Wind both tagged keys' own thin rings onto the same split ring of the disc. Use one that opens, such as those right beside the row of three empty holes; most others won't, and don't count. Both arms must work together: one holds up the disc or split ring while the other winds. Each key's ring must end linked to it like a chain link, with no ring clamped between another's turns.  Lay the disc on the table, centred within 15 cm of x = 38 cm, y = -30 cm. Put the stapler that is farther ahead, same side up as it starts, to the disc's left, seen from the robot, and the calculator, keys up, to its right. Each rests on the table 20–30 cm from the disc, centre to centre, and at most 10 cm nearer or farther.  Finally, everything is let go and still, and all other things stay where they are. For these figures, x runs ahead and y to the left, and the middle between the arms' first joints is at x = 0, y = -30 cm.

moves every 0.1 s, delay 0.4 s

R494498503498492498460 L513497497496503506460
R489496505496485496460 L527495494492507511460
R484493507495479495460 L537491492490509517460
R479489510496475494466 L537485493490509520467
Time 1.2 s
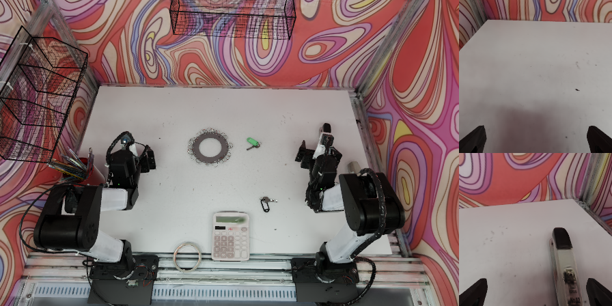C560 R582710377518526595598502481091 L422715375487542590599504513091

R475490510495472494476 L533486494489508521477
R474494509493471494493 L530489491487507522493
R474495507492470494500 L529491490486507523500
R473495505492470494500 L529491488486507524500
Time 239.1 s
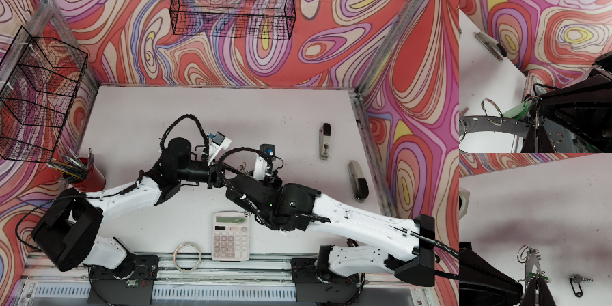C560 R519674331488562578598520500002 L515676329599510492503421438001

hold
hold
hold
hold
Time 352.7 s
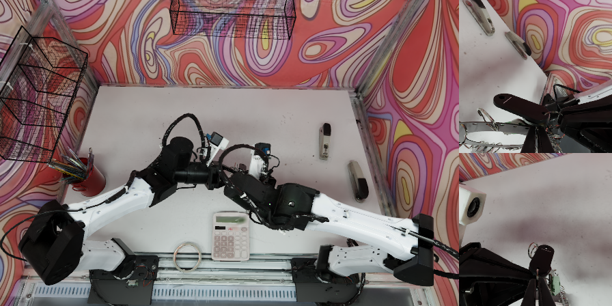C560 R513673331478562575595530503002 L513679331596527507525425438001

R508502503501502496500 L501499497
R506500503501502497500 L501499497
R503500502 L500500497
L500500498
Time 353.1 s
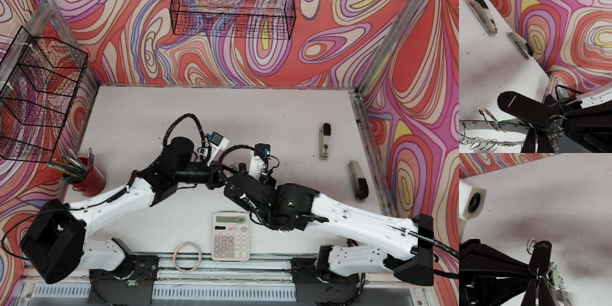C560 R513674330479563575596529503002 L513680332596527507526425439001

hold
hold
hold
R498499500
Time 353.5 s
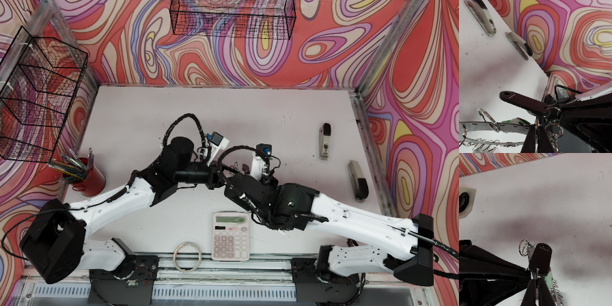C560 R515674331482563576597525502002 L513679332596527506525425438001

hold
R498499500
R499498500
R499498500
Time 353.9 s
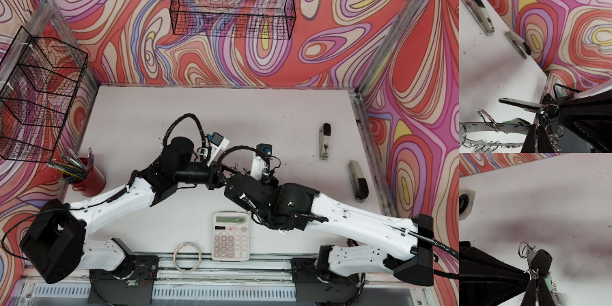C560 R515674331483563576597525502002 L513679331596526505524425438001

R499498500
R499498500
R499498500
R499498500
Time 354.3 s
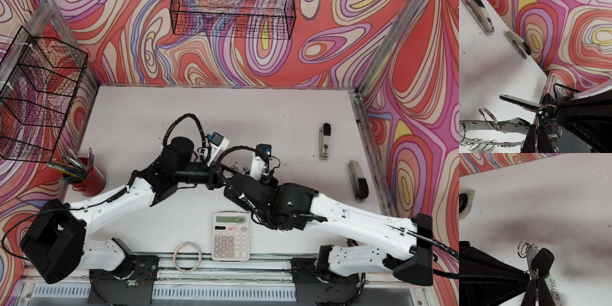C560 R515675331483563576597525502002 L513679331596526505524425438001

R499498500
R499498500
R499498500
hold
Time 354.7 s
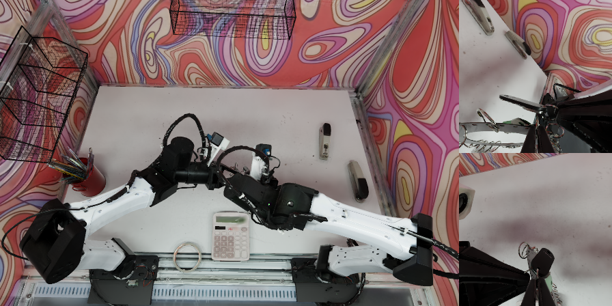C560 R515675331483563576597525502002 L513679331596526505524425438001

hold
hold
hold
hold
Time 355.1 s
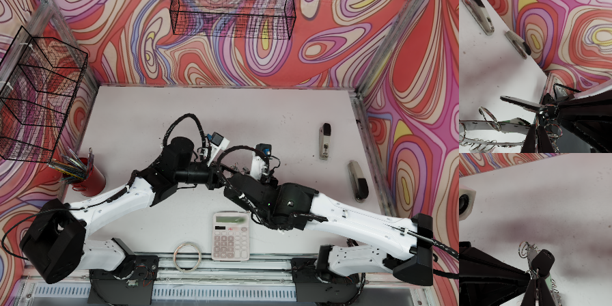C560 R515674331483563576597525502002 L513679331596526505524425438001

hold
hold
hold
hold
